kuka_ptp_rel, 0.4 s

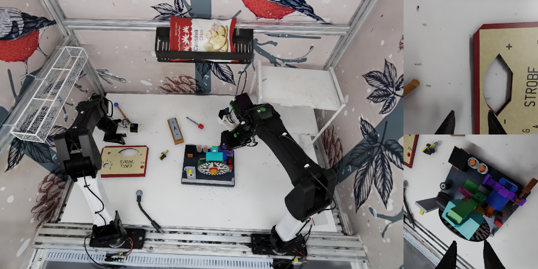R joints 27 99 98 -74 -19 1, 304 -93 209, 5 40 -92, 48 -82 -33, 29. L joints 15 122 100 -67 16 102, 407 363 67, 5 -25 -97, -100 -5 -4, 35. Camera -108 -19 932, 54 2 -84, 4 -100 0

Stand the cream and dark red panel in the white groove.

R: PTP_REL {A1 0.87, A2 -6.67, A3 -3.89, A4 1.56, A5 -9.18, A6 -8.23}
R: GRIP(30.4)
L: PTP_REL {A1 0.07, A2 -0.25, A3 -0.38, A4 0.28, A5 0.13, A6 -0.07}
L: GRIP(33.8)
